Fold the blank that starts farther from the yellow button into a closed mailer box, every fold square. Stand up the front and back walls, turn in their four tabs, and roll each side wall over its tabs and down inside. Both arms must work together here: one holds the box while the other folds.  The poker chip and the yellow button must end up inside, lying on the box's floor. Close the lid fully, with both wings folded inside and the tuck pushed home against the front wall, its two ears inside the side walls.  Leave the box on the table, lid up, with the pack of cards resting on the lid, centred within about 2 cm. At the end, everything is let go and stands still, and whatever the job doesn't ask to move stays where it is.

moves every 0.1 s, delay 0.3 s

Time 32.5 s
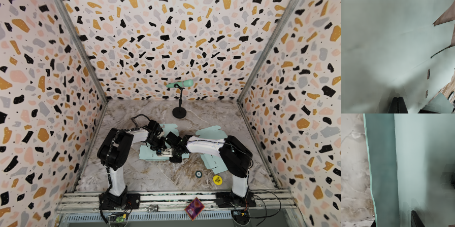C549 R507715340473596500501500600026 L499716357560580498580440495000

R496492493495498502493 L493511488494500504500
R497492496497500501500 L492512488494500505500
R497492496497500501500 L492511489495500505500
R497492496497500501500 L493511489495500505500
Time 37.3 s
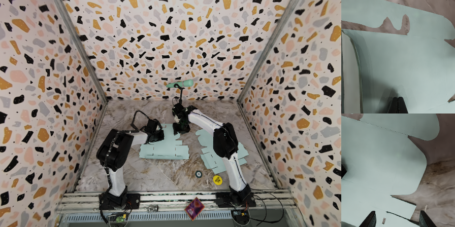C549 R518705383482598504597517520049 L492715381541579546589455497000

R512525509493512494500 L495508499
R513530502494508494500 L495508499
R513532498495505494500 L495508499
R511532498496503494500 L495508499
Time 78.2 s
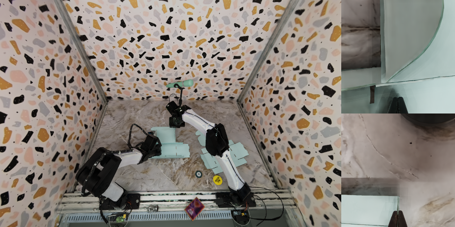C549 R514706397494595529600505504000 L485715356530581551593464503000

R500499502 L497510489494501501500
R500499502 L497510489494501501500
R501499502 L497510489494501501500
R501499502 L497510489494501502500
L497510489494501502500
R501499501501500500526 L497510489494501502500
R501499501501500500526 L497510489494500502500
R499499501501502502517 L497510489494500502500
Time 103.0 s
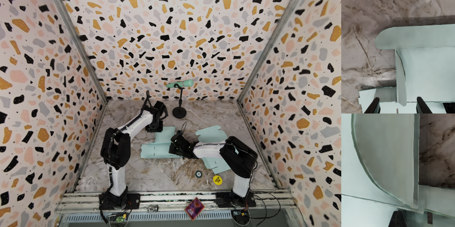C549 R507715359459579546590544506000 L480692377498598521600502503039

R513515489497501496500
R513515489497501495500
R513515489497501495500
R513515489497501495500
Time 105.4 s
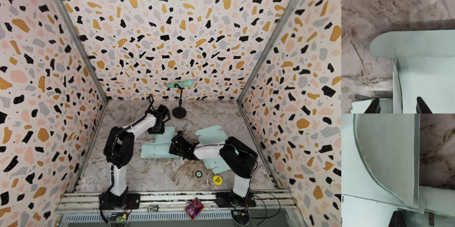C549 R507715360457577547589545506000 L481702377490597522599509505022

R513515489495500494500
R513515489495500494500
R513515489495500494500 L499499499500500500485
R513515489495500494500 L499499499500500500485
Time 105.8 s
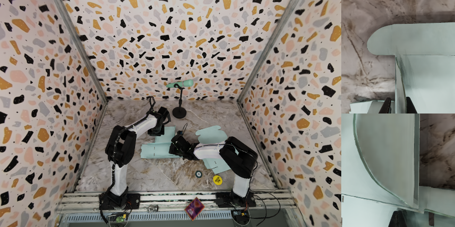C549 R507715360457577547589545506000 L480703377489597521599510506015

R513515489495500494500 L500499499
R513515489495500494500 L500499500
R513515489495500494500
R513515490495500494500
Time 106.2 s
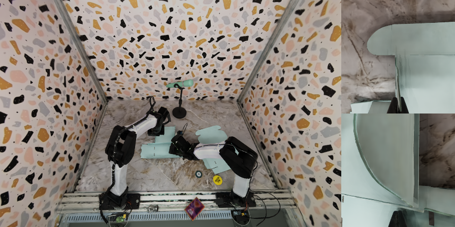C549 R507715360457577548589545506000 L480703377489597521599510505001

R513515490496500494500 L500500500
R513515490496500494500 L499500500500499498500
R513515490495500494500 L498499501500499497500
R513515490495500494500 L498499502500500496500
R512515490495500494500 L499498504500500496500
R512515489495500494500 L499497505501500496500
R513514490495500494500 L499496507501500497500
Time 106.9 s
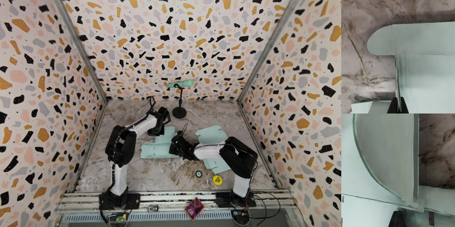C549 R507715360457577548589546506000 L480703377489597521599510505001

R513514490495500494500 L499495508
R513515489495500494500 L499495508
R513515490495500494500 L499495508
R513515490495500494500 L499495508
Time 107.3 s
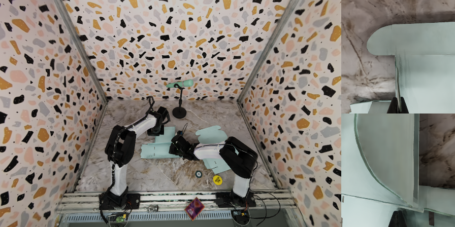C549 R507715360457577548589546506000 L480703377491598520600508505001

R513515490495500494500 L499495508
R512515489495500494500 L499495508
R513515489495500494500 L499495507
R513515490495500494500 L500496505
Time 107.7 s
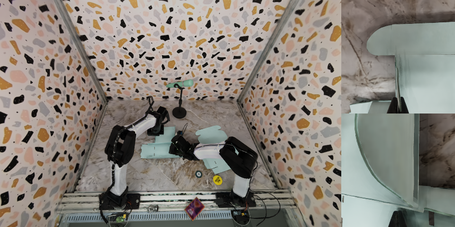C549 R507715359457577548589546506000 L480703377492598520600507505001

R513515490495500494500 L500498503
R513515489495500494500
R513515490495500494500
R513515490495500494500
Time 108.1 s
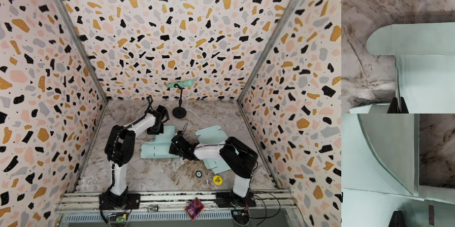C549 R507715359457577548589546506000 L480702379493598521600506506001

R513515490495500494500 L500499501501500501514
R513515490495500494500 L500499501501500501506
R512515490495500494500
R512515490495500494500 L500503498
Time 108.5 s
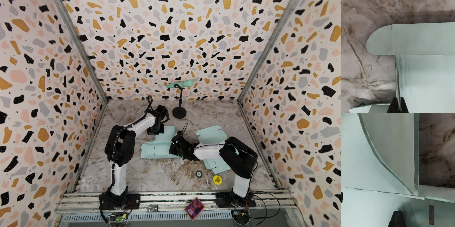C549 R507715359457577548589545506000 L480702379493598521600506506003

R512515490495500494500 L501503496
R512515490495500494500 L501503496
R512515490495500494500 L501503496
R512514490496500494500 L501503496
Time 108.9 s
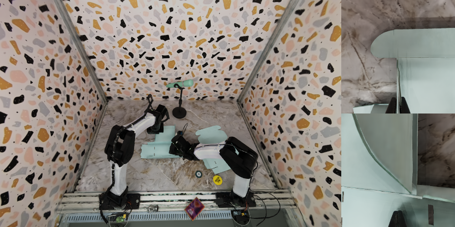C549 R507715359457577548589545506000 L479701380492597523600507506004

R512514490496500494500 L500503496
R512515490495500494500 L500503496498501500520
R512515490495500494500 L501503497498501499520
R512514490496500494500 L501501498499500499512
R512515490495500494500 L501501498
R512515490495500494500 L501501498
R512515490495500494500
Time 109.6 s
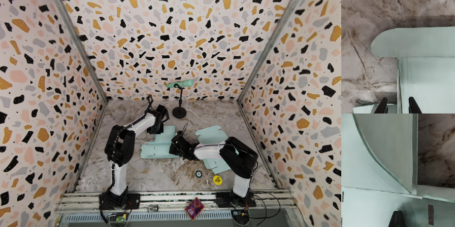C549 R507715359457577548589545506000 L479702379492597522600507506023

R512514490496500494500
R512515490496500494500
R512515490495500494500
R512515490495500494500
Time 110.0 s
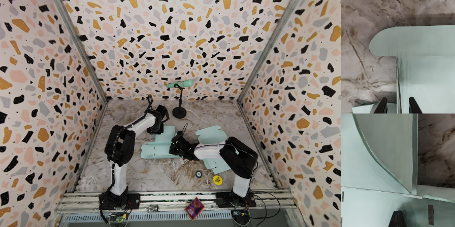C549 R507715359457577548589545506000 L480702379492597521600507506023

R512514490495500494500
R512515490495500494500
R512515490495500494500
R512515490495500494500
R512514490496500494500 L499494499
R512515490495500494500 L499487499500500498500
R512515490495500494500 L499481498500499497500
R512515490495500494500 L500474500501499496500
R512515490496500494500 L499464504503498494500
R512515490496500494500 L498455507504498491500
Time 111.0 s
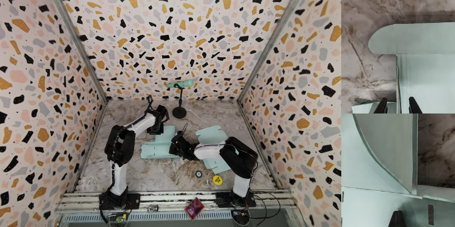C549 R507715359457577548589545506000 L480702378493598519600506505023

R512515490495500494500 L492458510506498485500
R512515490495500494500 L487463513507499480500
R512515490495500494500 L485475514507500477500
R512515490495500494500 L487486516507501475500
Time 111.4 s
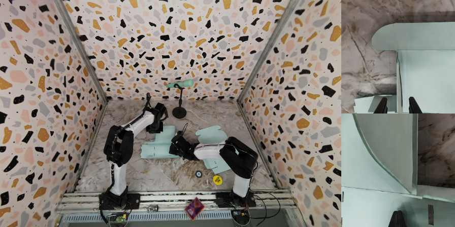C549 R507715359457577548589545506000 L479696379499598519600500508023

R512515490495500494500 L492492518507503473532
R512515490495500494500 L495492520509503472533
R512515490495500494500 L496488523511503471518
R512515490495500494500 L496486524512504470500
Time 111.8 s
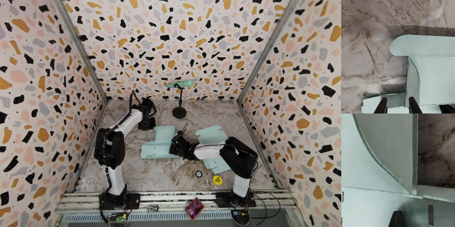C549 R507715359457577548589545506000 L470694381518596520597479513038

R512515490495500494500 L501492524509503471500
R512515490495500494500 L505502523504502472500
R512514490496500494500 L509514519500502474500
R512515490495500494500 L509521516497502476500
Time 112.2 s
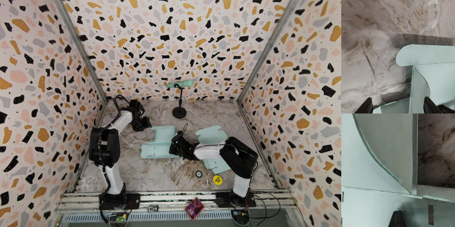C549 R507715359457577548589545506000 L465695387544586526586452515055

R512515490495500494500 L507515514498502479500
R512515490495500494500 L506503512501502485500
R512515490495500494500 L506499512503501487500
R512514490495500494500 L505497513504501488500
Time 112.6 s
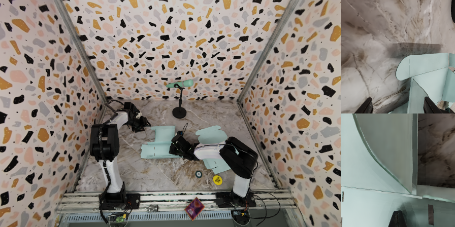C549 R507715359457577548589545506000 L465704389559578520575437521055

R512515490495500494500 L504499513503501488500
R512515490495500494500 L502503512501500489500
R512515490495500494500 L502502512501500490500
R512515490495500494500 L502499513502500490500
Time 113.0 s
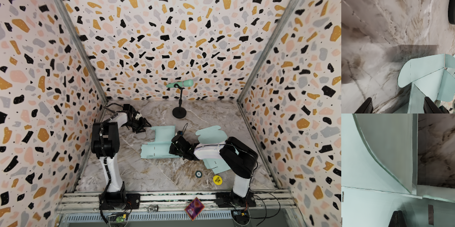C549 R507715359457577548589545506000 L466705390565573520570432521055

R512514490495500494500 L502497514502500490500
R512515490495500494500 L501495513503500492500
R512515490495500494500 L502494511503500493500
R512515490495500494500 L502492509504500495500
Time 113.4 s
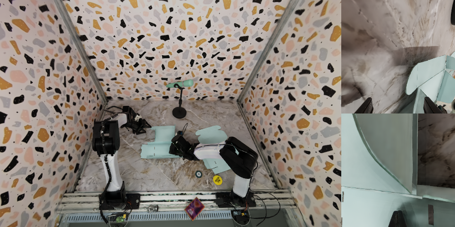C549 R507715359457577548589545506000 L466709391570569518565428524055

R512515490495500494500 L502492509504500495500
R512515490495500494500 L502492509503500496500
R512514490495500494500 L501493508503500496500
R512515490495500494500 L501494507502500496500
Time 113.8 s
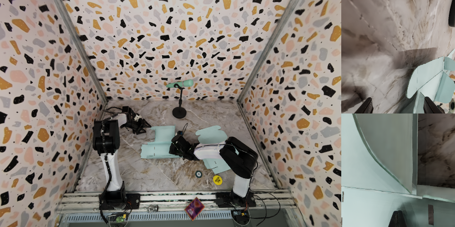C549 R507715359457577548589545506000 L466709392571568518564427524055

R512515490495500494500 L500497505502500497500
R512515490495500494500 L500499502
R512514490495500494500
R512515490495500494500
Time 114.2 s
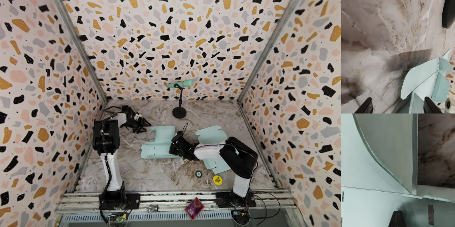C549 R507715359457577548589545506000 L466707394573565520561424522055

R512515490495500494500
R512514490495500494500
R512514490495500494500 L507501501498501501500
R512515490495500494500 L514502502
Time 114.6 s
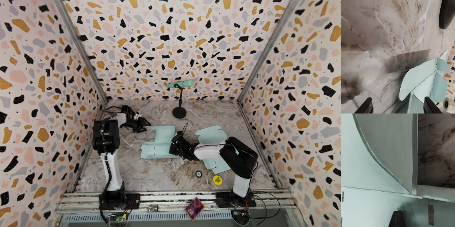C549 R507715359457577548589545506000 L466707394574564520561424522055

R512515490495500494500 L521502502496501501500
R512515490495500494500 L525503501496501501500
R512515490495500494500 L519503501497501501500
R512515490495500494500 L512503501
R512515490495500494500 L506503501
R512515490495500494500 L504502502
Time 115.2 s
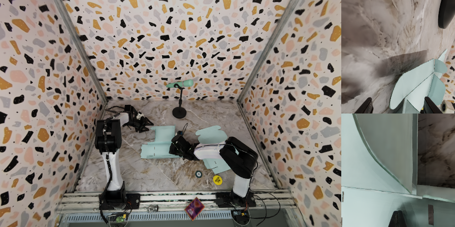C549 R507715359457577548589545506000 L473707394575564517560424523055

R512515490495500494500 L502502501
R512514490495500494500 L502502500500500502480
R512515490495500494500 L501501500500500502480
R512515490495500494500 L502501500500500502469
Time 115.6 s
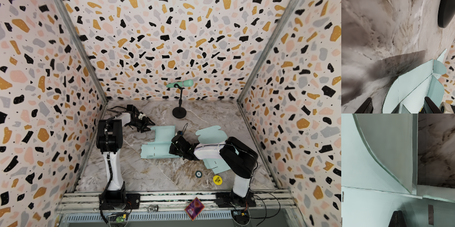C549 R507715359457577548589545506000 L474707395575564517560424524055

R512515490495500494500 L502501500500500502479
R512514490495500494500 L501501500500500502489
R512515490495500494500
R512515490495500494500
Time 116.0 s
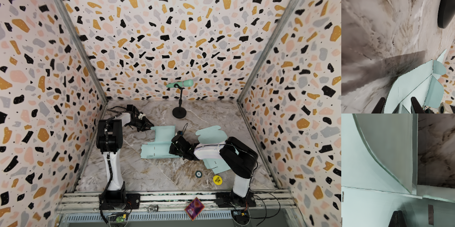C549 R507715359457577548589545506000 L474707395575564518560424525016

R512515490495500494500
R512514490495500494500 L500500500500500501490
R512515490495500494500 L500499500500500501490
R512515490495500494500
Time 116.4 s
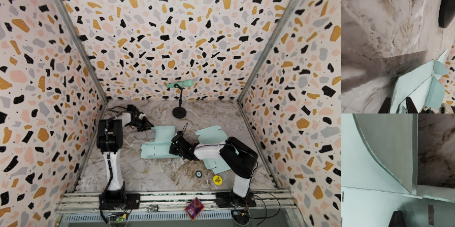C549 R507715359457577548589545506000 L474708395574565517561424525016

R512515490495500494500
R512515490495500494500
R512515490495500494500
R512515490495500494500 L500498500499502508500
